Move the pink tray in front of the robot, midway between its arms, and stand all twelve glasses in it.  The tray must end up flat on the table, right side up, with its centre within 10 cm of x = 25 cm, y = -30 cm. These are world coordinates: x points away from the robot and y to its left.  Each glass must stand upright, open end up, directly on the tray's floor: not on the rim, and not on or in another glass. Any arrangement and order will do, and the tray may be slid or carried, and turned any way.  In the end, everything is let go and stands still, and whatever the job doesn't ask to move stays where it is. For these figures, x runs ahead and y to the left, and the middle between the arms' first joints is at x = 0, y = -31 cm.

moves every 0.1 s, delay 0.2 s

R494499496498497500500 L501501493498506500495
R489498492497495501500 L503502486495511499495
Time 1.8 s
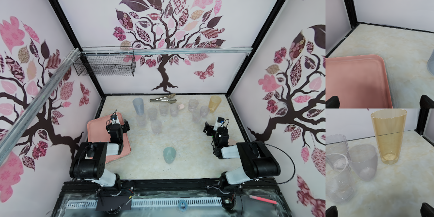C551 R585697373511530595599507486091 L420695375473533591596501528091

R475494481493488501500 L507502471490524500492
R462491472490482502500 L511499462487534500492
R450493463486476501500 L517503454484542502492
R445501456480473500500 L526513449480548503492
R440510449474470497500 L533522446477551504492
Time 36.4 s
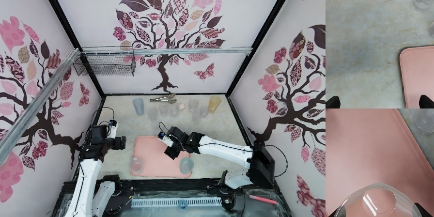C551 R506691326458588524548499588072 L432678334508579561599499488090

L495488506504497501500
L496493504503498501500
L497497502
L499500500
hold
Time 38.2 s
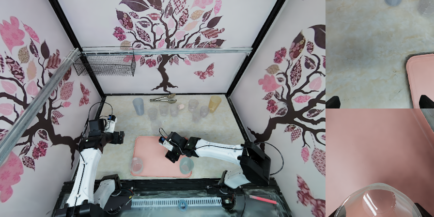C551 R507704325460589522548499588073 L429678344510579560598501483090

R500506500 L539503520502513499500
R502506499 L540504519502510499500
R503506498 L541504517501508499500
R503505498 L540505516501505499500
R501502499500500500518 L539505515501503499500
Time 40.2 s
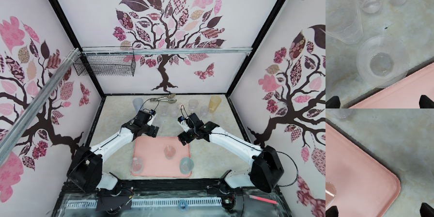C551 R534690349474590536583501556090 L480689360529580553588500452090

R553497563492546497500 L504500501
R550497562492548498500 L504500500
R541497554493544499500 L503500500
R536498545493541499500 L503500500
R529499526494531498500 L502500500
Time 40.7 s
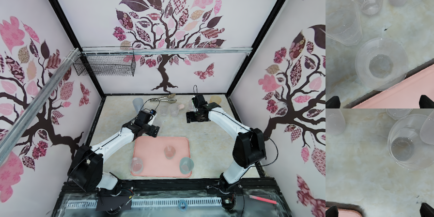C551 R552688379496592539600502504090 L480690361529579554588500452090

R523499514494524498500
R518499500494515497500
R514498497496510497500
R512499494496506497500
R511499495497505497500
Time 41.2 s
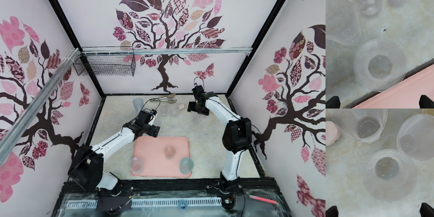C551 R558688391506593535596503474090 L481689361529579554588500452090

R510499496497504497500
R510499497498504497500
R509499498498503497500
R506500498499502498500
R503500499
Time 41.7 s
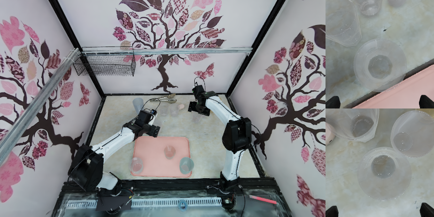C551 R560687390509594533595501470090 L481689361529579554588501452090

hold
hold
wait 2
L502504504
L505509507
L510518516
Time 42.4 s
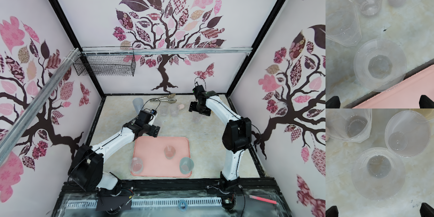C551 R561687390511594532595500469090 L481690361529579553588501452090

L514524522500501499500
L516526527
L517525528502501498500
L514516524503500497500
L511509520504500497500
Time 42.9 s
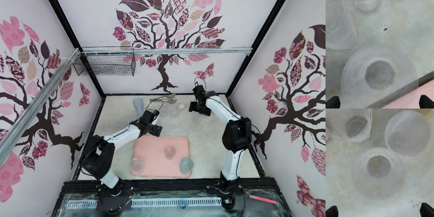C551 R561687390511594532595500469090 L484700367527582551588501452090

L506501513504500497500
L504497509503500498500
L502497505
L501498503
L500500502500500499495
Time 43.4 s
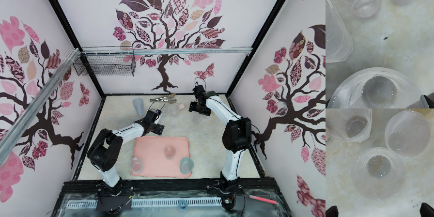C551 R561687390511594532595500469090 L487704372528580552588501452090

L500501501500501499495
L500501501500500499492
L500500501500500499492
L500501500500501499492
L500501499500501500492
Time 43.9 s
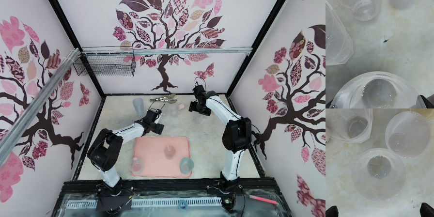C551 R561687390511594532595500469090 L488704373529580553588501452082

L500501499500501500495
L499501499500500500495
L499501499500500500506
hold
L499494499
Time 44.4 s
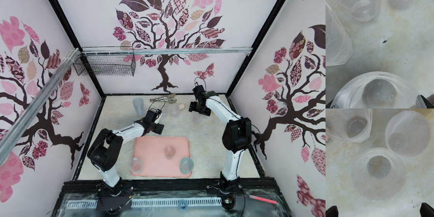C551 R561688390511594532595500469090 L488704372529580553587500451082

L498487499
L498473495500501500500
L497458490
L496454472501506500500
L495455455502510499500
L493468442501512500500
L493485434498514502500
L494496447497512503500
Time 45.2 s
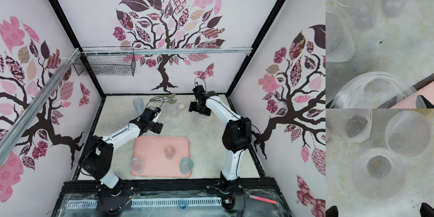C551 R561688390511594532595500469090 L487690364534577554585500447082

L495498461497509503500
L496499477498505502500
L497499485498503502500
L497499489499502502500
L498498491
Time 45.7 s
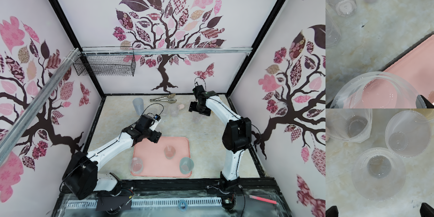C551 R561688390511594532595500469090 L486689351538579548579500439082

L498498492
L498497493
L498498494
L498499496
L499501498
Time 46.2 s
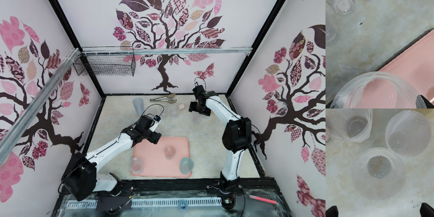C551 R561688390511594532595500469090 L486688350538579548578500438082

hold
hold
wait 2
R501505503 L500505500
R503510505 L500510500
R505523511 L501521500
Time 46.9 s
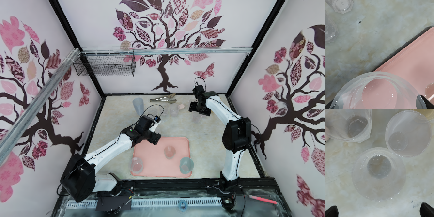C551 R561688390511594532595500469090 L486689349538580547578500437082

R507533517 L502527503
R508542521 L504527506502500498500
R507546522 L506524508502500497500
R505538519 L507516510503500497500
R503527516 L507511510504499497500
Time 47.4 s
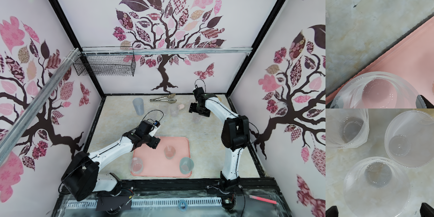C551 R563696393511594532595500468090 L484699346536582544578500437082

R501515512 L506505510504499497500
R501509508 L506502508503499497500
R501508505 L505500507502499498500
R502509503 L504500506
R502508502498499500495 L503501505
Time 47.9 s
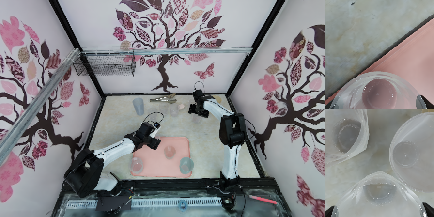C551 R563703397510594533595501468090 L485702347537581546577500437082

R501505501499500500495 L503501505
R500501500499500500492 L503501505
R499498501500500500492 L502500504
R499497501500500500492 L502499503
R499497501500500500492 L501499501
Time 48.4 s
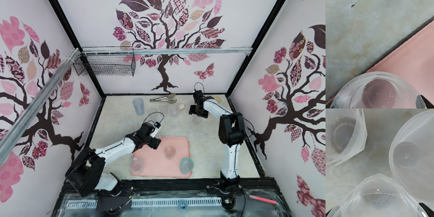C551 R564706398510594531595500469082 L485703348538580547577500437082

R499497501500500500495
R499497500500500500495
R499497500501500500506 L500499501500500500514
R499498500 L500499500500500500509
R500497501 L500499500500500500506
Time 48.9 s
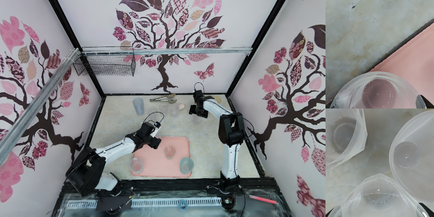C551 R564706398511594531595500469082 L486703348538580547578500437083

R500498501
R501498501
R500498501
R497492498501498500500 L500492500
R494486496501497500500 L500484500
R485472487501492500500 L499466499
R475457478501487500500 L497452496
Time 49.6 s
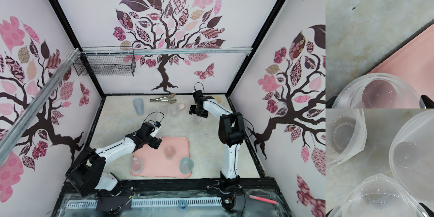C551 R564706398511594531595500469082 L486702349538579547578500437090

R458444464501478500500 L493451501499499501500
R447439454502472501500 L489460506498497502500
R439450444500467501500 L482488524495492503500
R437467437498464500500 L475507541494487504500
R437483434496463498500 L473520560494483504500
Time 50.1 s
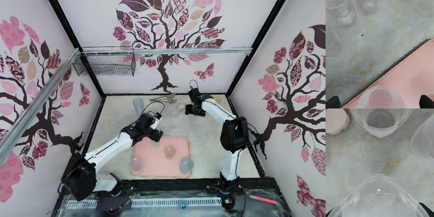C551 R550690389503593536600501490082 L488683353540575552579500439090

R438490434496462498500 L473521571495481503500
R439489437498463498500 L477513569498482501500
R440486439499463499500 L480507564500483500500
R449486447500468500500 L486503545501488499500
R457487455499472500500 L490502531501491499500
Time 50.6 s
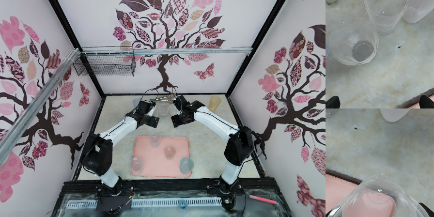C551 R520682362486594531590499543082 L478689381524580555591500459090

R472489469500480500500 L492502515500494500500
R481488479500486501500 L494501508500496500500
R491490489501492501500 L494501504
R496491494500496501500 L495501503
R498492497 L495501503
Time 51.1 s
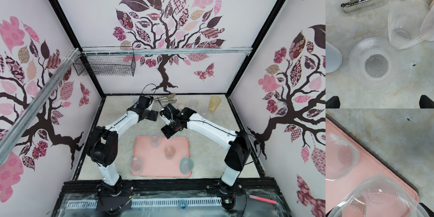C551 R508680349480595526577499564082 L476689388521580557594500466090

R498492497 L495502503
R498493497 L495502502
R498494497 L497502501
R498494497
R498495498
